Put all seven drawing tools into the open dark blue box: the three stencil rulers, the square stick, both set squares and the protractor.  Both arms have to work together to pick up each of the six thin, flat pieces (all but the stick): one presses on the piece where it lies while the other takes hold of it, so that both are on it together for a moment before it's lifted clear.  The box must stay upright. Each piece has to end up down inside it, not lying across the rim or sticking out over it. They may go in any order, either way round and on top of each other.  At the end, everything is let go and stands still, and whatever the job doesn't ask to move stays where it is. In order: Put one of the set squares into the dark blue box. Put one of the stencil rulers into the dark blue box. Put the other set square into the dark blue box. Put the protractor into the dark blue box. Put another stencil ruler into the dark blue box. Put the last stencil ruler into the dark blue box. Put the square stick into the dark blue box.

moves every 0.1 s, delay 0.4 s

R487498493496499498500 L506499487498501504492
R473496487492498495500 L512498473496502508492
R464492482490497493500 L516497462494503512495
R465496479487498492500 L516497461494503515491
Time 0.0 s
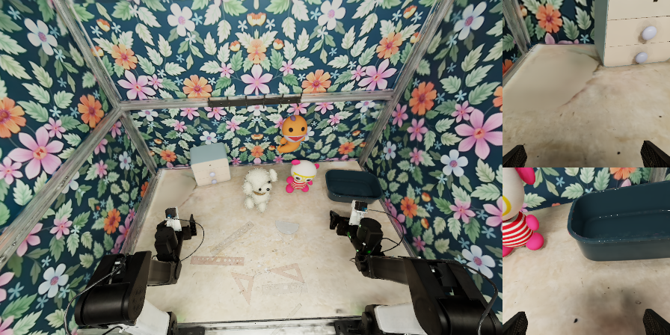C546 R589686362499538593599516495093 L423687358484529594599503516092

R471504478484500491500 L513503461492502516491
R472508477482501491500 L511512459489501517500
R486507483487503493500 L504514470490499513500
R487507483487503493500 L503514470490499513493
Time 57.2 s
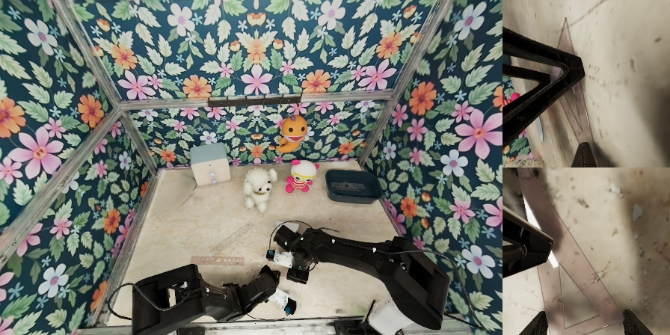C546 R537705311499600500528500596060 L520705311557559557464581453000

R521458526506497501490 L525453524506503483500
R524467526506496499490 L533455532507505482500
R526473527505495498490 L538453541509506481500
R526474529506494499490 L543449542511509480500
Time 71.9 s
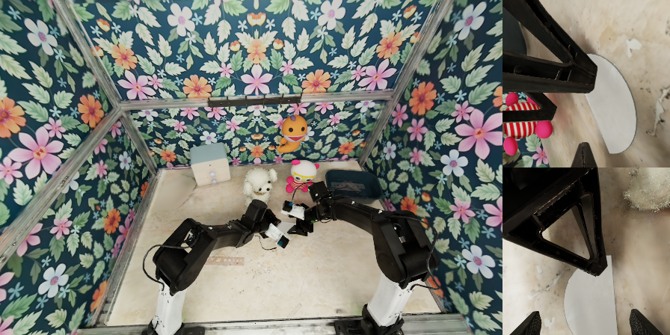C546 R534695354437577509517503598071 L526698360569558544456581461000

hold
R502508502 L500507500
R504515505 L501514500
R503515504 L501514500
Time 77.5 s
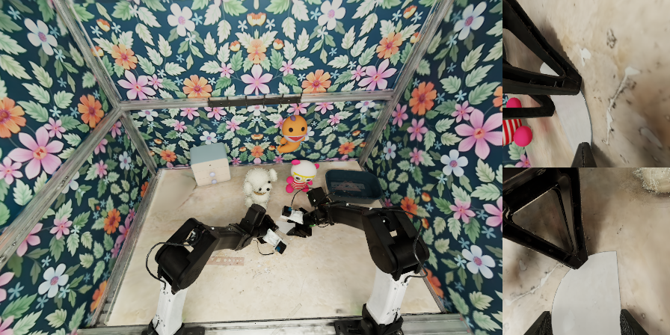C546 R535704353437577509517502599055 L523704355567564539452576457002

R527455500497523495490 L493448518496485489500
R530451502499525494490 L492445520495483489500
R530452501499526494490 L492444521494482489507
R530455499499526494490 L492445522495481490507
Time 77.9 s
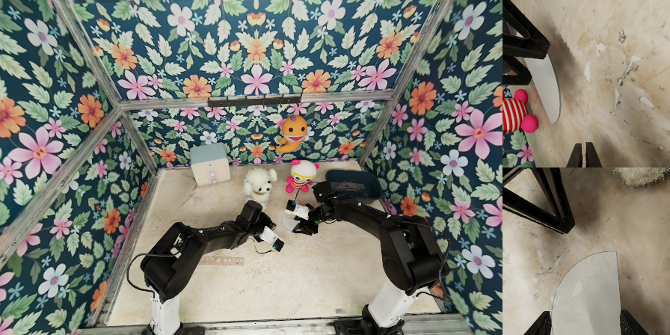C546 R541694351444582511529507595055 L519698354565565539455574451006

R531458497499527494490 L490449521495480492508
R531460497499527494490 L490452520495479493505
R531460499500528495490 L489454520495478494506
R531461502501528495490 L489454521496478494500
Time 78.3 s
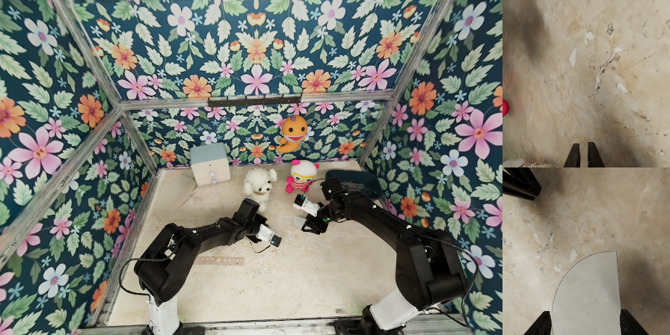C546 R550686349456588516551511585055 L513698352559574533462562431011

R531464505503528494490 L488455522497477495506
R531465508504528494490 L488456523498477495500
R531470513504528494490 L489458523498477496506
R532472517504528494490 L489461523499476497500
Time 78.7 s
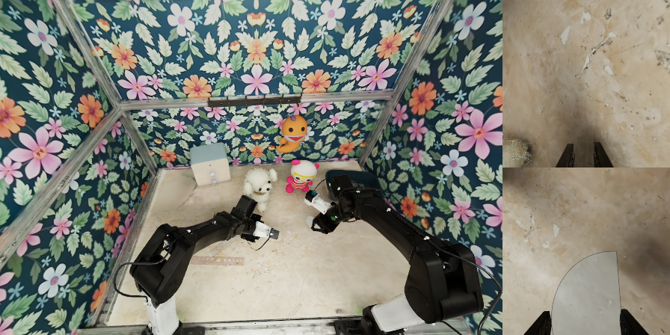C546 R560681346469593518573511568055 L507699349550582527475544414019

R531474522506528494490 L489465523499476498506
R531477524506528494490 L488471522499476499500
R531479527508528493490 L487475522499476501506
R531478530509528493490 L486478522499475502500
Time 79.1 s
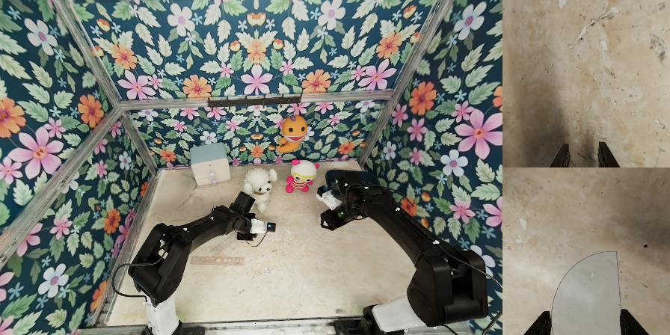C546 R569677347482596520589507545055 L500699347540589521492526404026

R532476535512528493490 L486481521499475503506
R532476539514528494490 L485482520499475503500
R533476542516528494490 L484482519500475504506
R532475546518528494490 L483482518500475505500
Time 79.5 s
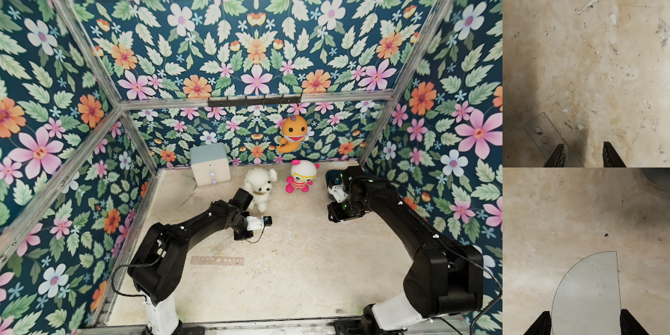C546 R578676352495598521598500520055 L494698346530594515511512401033

R532475548519528494490 L483482517501475506506
R533475548519528493490 L482483516501475507500
R533476548520527493490 L481485514502475508505
R533476547520527493490 L480486513502476509500
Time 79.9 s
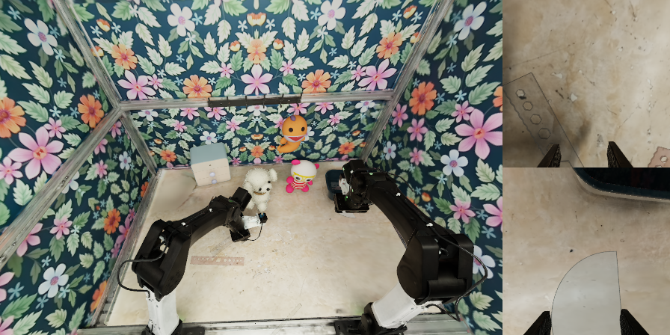C546 R587676360508597524600493494055 L487700343518598506533500405040

R533476548521526494490 L486486515504481507500
R534475550522526493490 L492485518507486504500
R534475551523526493490 L499484522510492501500
R534475552524526493490 L503483525512495499500
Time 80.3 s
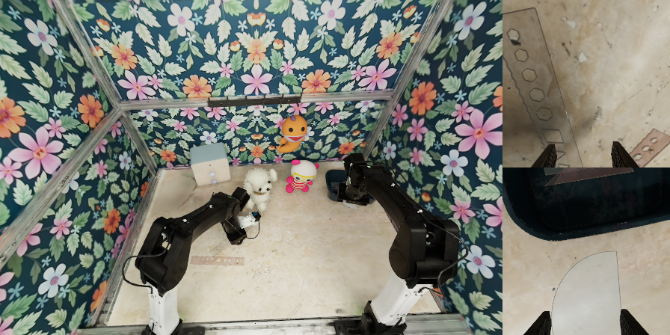C546 R595676371521594527594488468055 L480700339505600496553494416046

R526474541521520494490 L505484527513497497500
R527474541521520494490 L507484529514498497500
R529473543522521494490 L507484529514499496500
R525473539521518494490 L507484529514499496500
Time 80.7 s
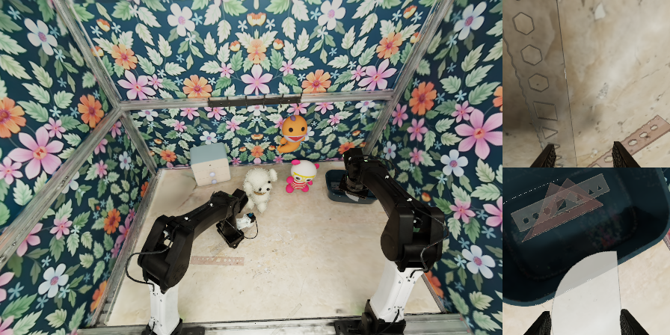C546 R603678383533589530583488446055 L476701335498599488564492423047

R527478537520518494490 L507486527513499496500
R526480535519518494490 L507488521511499496500
R525478537519517494490 L506490515508500497500
R523482530516515494490 L504491509506500497500
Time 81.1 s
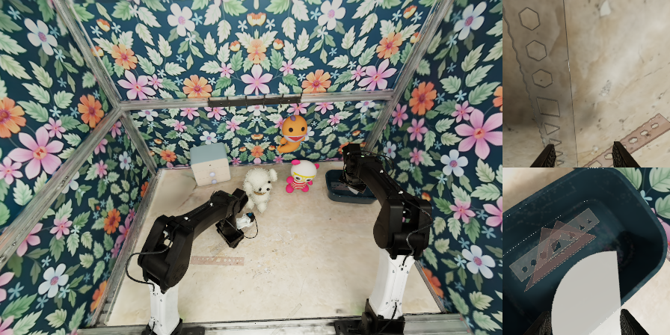C546 R609678393542585533571491430055 L475700336497599489565494424047

R520484523513513495490 L503493505504500498500
R517484518511511495490 L501496502
R516483515510509495490
R514482512509508495490 L499502498
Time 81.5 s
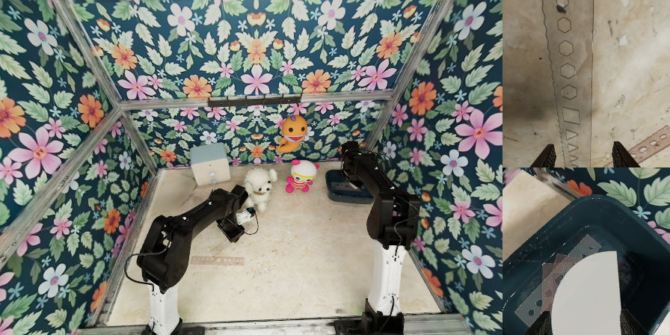C546 R614681402550580533560496420055 L476698341499600497565499424047

R513481512509507495490 L499502498
R512481513509507495490 L499502498
R512481512509507496490 L499502498
R512482512508506496490 L499502498
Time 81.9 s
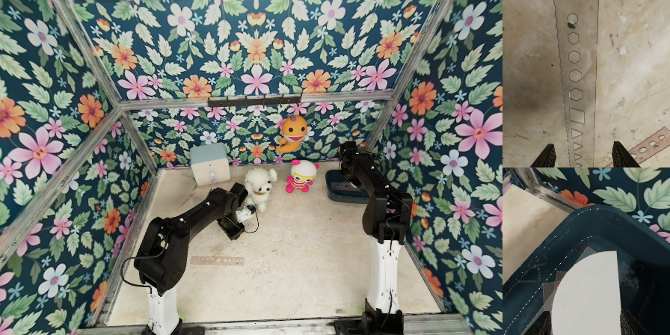C546 R618685405554579530553497415055 L477696343501600501565500424047

R511480510508505496490 L499502498
R510478509508504496490 L499502498
R508476508508503496490 L499502498
R507475508508503496490 L499502498
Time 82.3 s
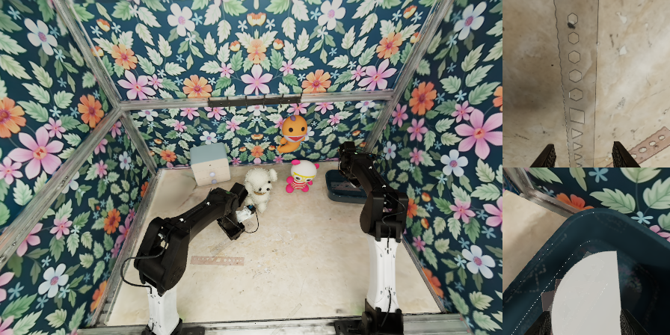C546 R619686407556578529549497413055 L477696343501600501565500424047

R507475509508503496490 L500502498
R507476509509502496490 L500502498
R506479508508502497490 L499502498
R504486505505501498490 L500502498
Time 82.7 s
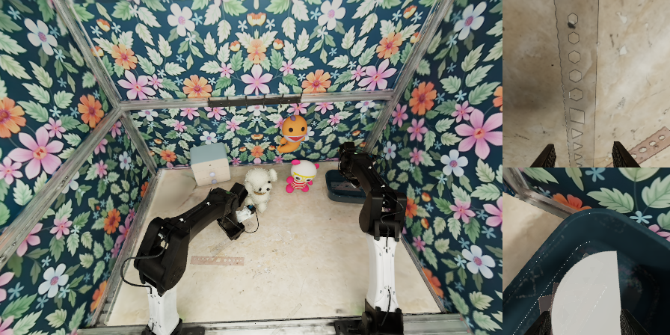C546 R620687407557578527547496412055 L477696343501600501565500424047

R503488503504501499490 L500502498
R501488503503500499490 L500502498
R500489503503500500490 L500502499
R500490502 L500502499
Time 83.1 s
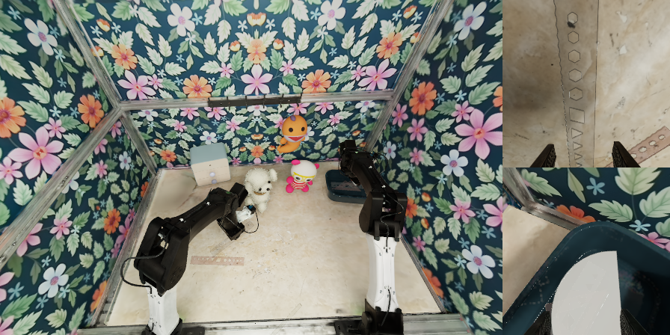C546 R621684408559575529546499411055 L477696343501600501565500424047

R499493501 L500502499
R499495500 L500502499
R499495500 L500502499
R499495500
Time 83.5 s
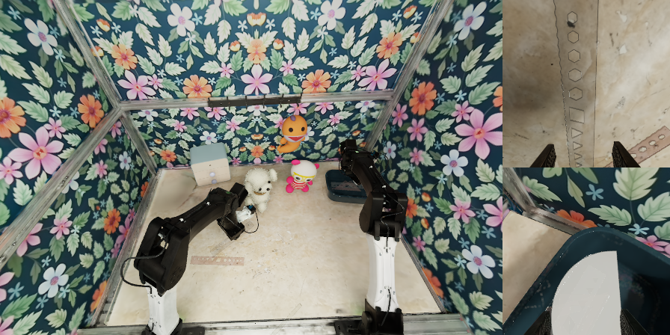C546 R622683409560574530545500411055 L477696343501600501565500424047

R499496500
R499497500
hold
hold
hold
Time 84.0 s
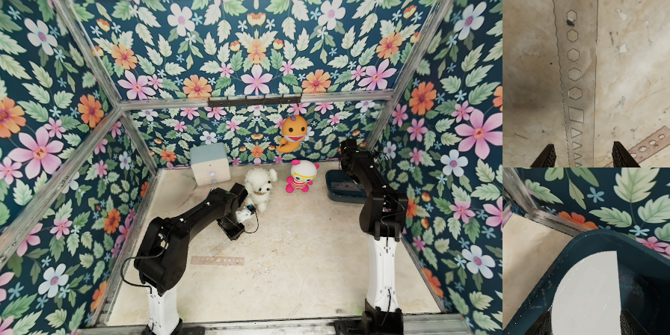C546 R622682409560574531545501411055 L477696343501600501565500424047

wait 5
R500516498498501501490
R501529497497501501490
R501534497497502501490
R501541497496502501490
R501539499497501501490
R501541499496501501490
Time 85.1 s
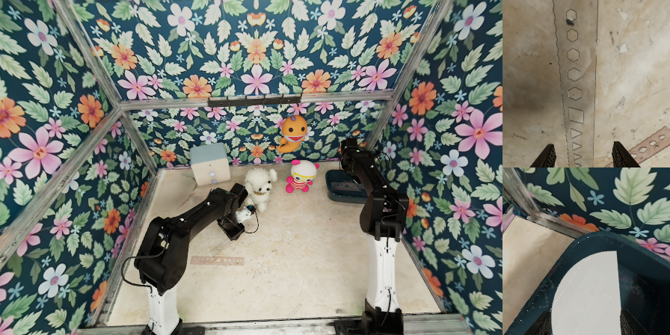C546 R622682409560574532545502411055 L477697343500600500565500424047

R501543498495501501490
R501541498495501501490
R501544497494501501490
R501546495493500501490
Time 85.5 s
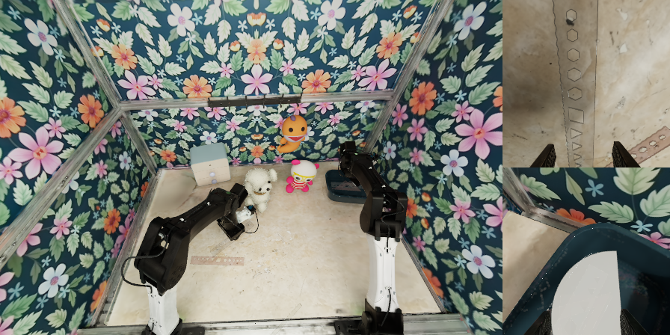C546 R622686409560574531544502410055 L477697343500600500565500424047

R501546495493500501490
R501545494493500501490
R501540495494500501490
R500539495494500501490
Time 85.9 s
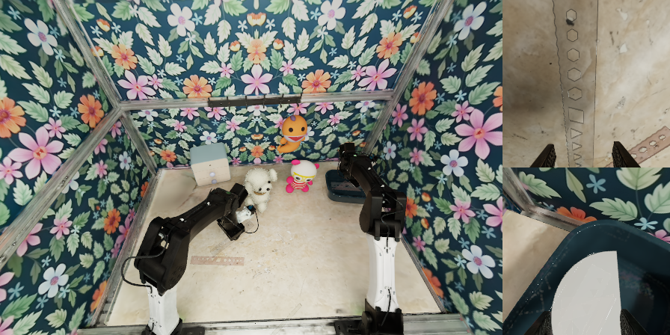C546 R622688410560574531543503410055 L477697343500600500565500424047

R500539495493500501490
R500537495493500501514
R500537495493500501512
R500535495494500501511
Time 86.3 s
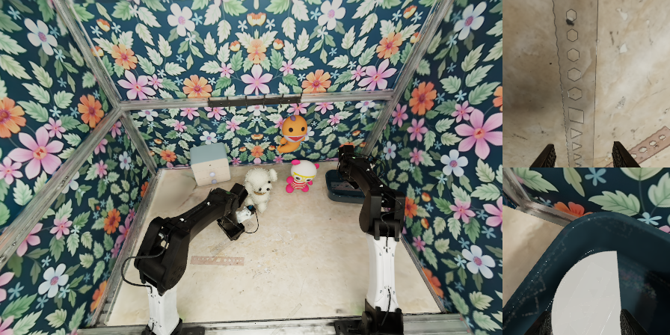C546 R622691409560574531543503410055 L477697343500600500565500424047

R500533495494500501500
R500533495494500501500
R500533494494500501500
R500530494494500501500
